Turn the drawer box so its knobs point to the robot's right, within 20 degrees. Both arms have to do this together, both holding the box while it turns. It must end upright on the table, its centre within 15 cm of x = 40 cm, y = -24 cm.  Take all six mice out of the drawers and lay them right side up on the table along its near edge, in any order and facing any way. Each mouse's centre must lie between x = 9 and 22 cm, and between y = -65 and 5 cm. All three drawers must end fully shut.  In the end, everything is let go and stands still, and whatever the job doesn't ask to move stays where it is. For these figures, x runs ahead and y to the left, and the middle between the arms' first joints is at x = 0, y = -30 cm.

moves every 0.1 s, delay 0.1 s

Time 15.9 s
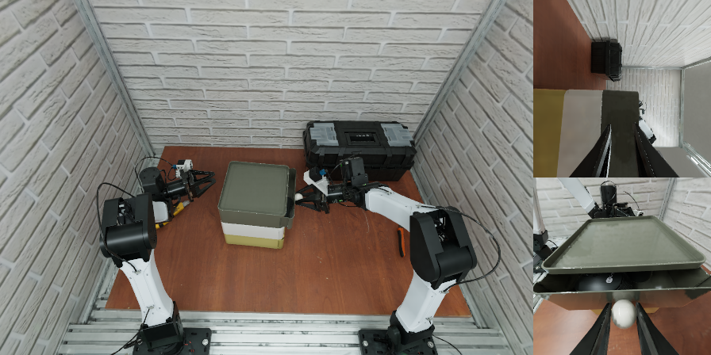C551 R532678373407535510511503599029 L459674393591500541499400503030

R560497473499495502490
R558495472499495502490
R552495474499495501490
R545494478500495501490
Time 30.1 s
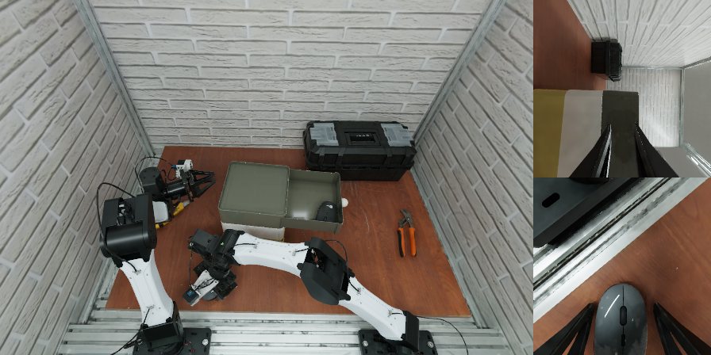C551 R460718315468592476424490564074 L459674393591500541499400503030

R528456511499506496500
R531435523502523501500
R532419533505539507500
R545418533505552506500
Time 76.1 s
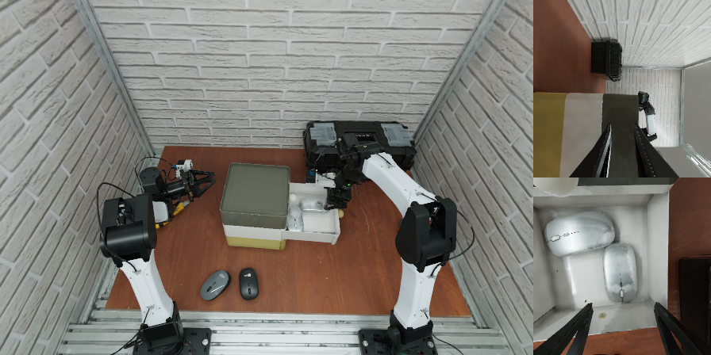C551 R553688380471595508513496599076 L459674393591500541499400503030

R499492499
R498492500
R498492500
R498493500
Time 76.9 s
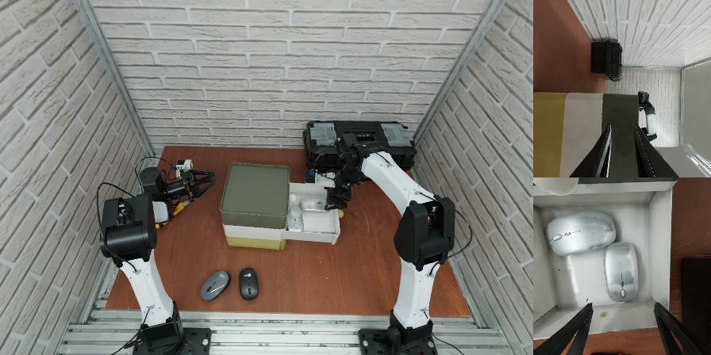C551 R553686379471595508513496599076 L459674393591500541499400503030

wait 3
R496501499498501500500
R492504497495502501500
R485511500494503502500
R481521504493503502500
R482529507495502502500
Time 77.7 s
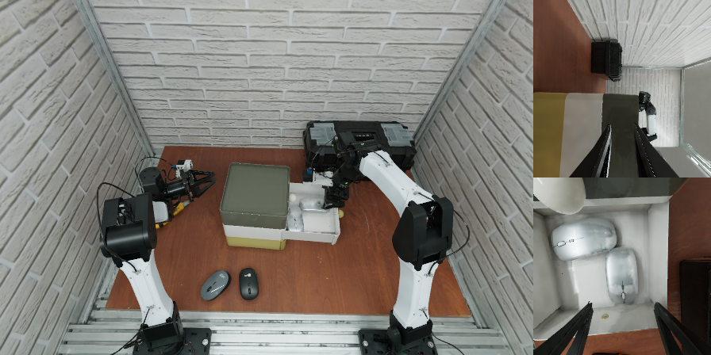C551 R550687380471595507514497599076 L459674393591500541499400503030

R485530510499501502500
R488527508
R490529506
R493528499497501501500
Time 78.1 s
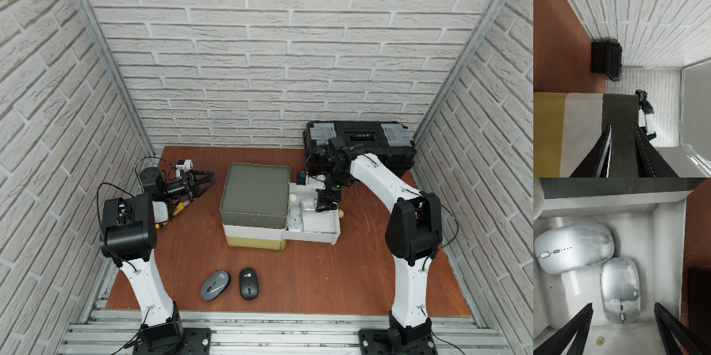C551 R546693381471595506514498599076 L459674393591500541499400503030

R495525494495500500500
R498520494495500500500
R499516495495501500500
R499514497496501500500
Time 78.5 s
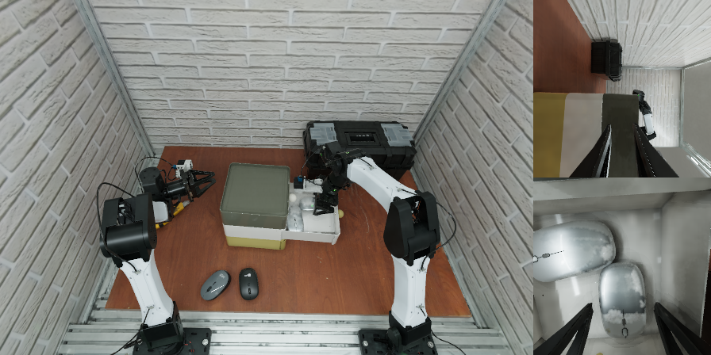C551 R545696381471596505513499599076 L459674393591500541499400503030

R499513497496501500500
R499513497496501500500
R499512497496501501500
R499511497497501501500
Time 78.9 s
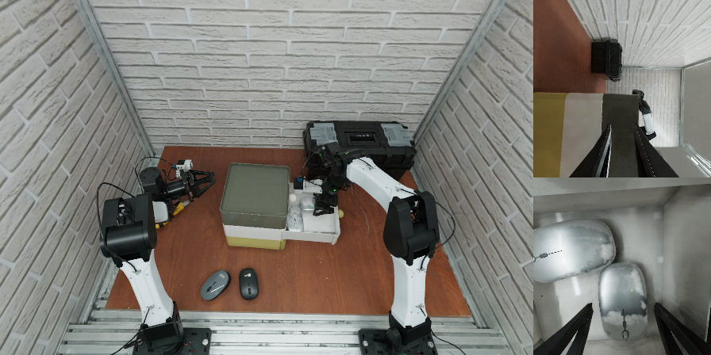C551 R546698380472596504514500599076 L459674393591500541499400503030

R499507497
R499503499
hold
hold
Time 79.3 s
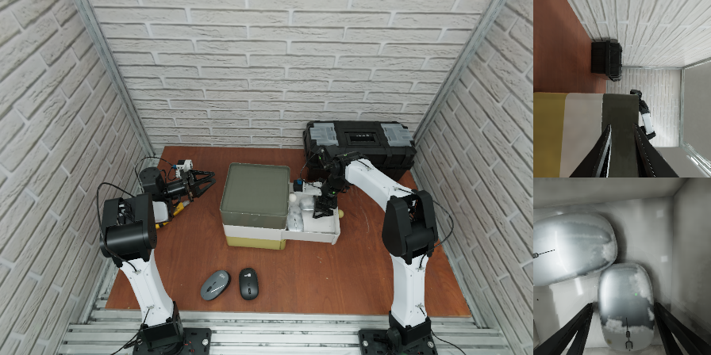C551 R545700380471596502514502599076 L459674393591500541499400503030

hold
hold
hold
hold
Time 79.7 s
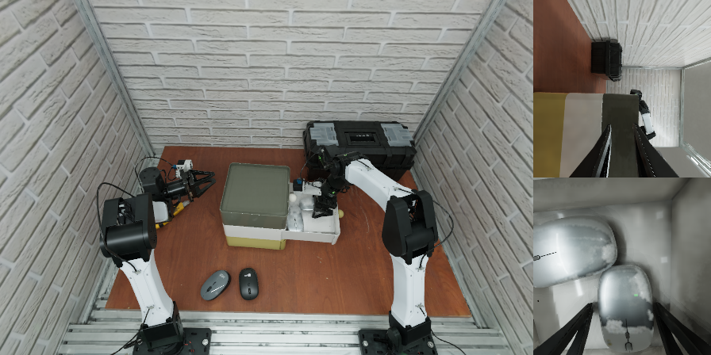C551 R545700380470595502514502599076 L459674393591500541499400503030

R501500499500500499464
R501499499499500499464
R502499498499500499481
R502499498499500499486
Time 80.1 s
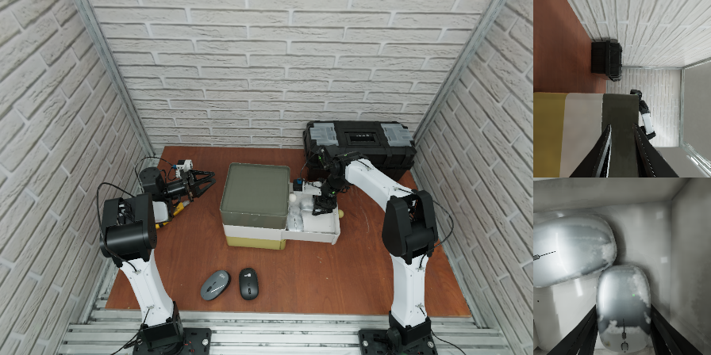C551 R545700380470595502514502599055 L459674393591500541499400503030

R502493496498500499486
R503488493497500498486
R504473488495501498490
R504459487495501498490
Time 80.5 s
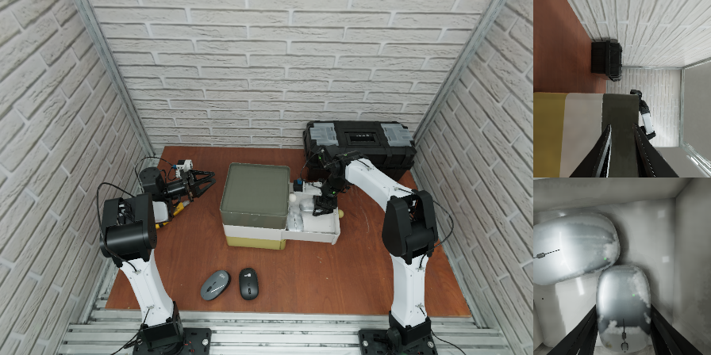C551 R545698378471596499514505599055 L459674393591500541499400503030

R502447485497505498490
R502443481499509497490
R499449468504521499490
R497449460510531501490
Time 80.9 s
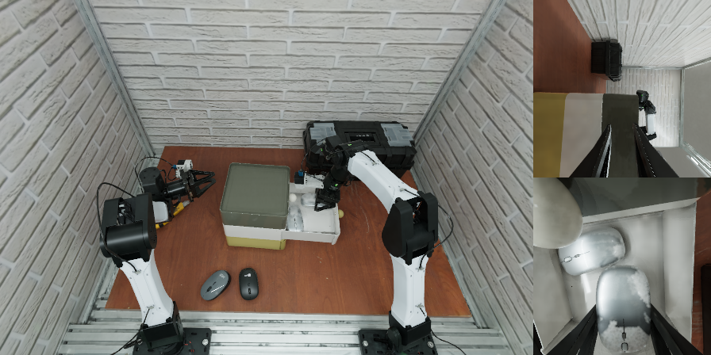C551 R545687375472596498522508597055 L459674393591500541499400503030

R499453443511537501490
R500457439511539501490
R499471438509544501490
R498482438507547501490
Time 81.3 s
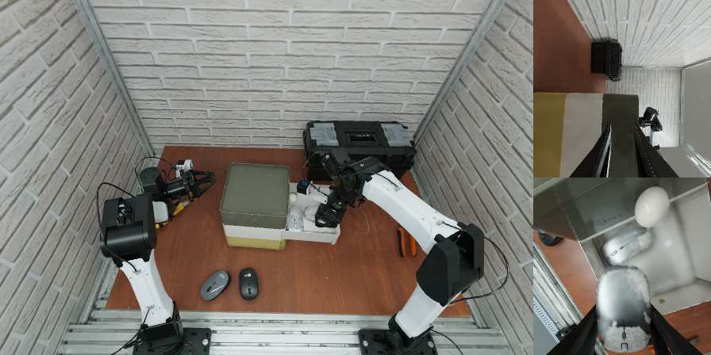C551 R544677350475596511552504586055 L459674393591500541499400503030

R484498449507551503490
R471508461509555506490
R458523478510551508490
R450532490510547509490
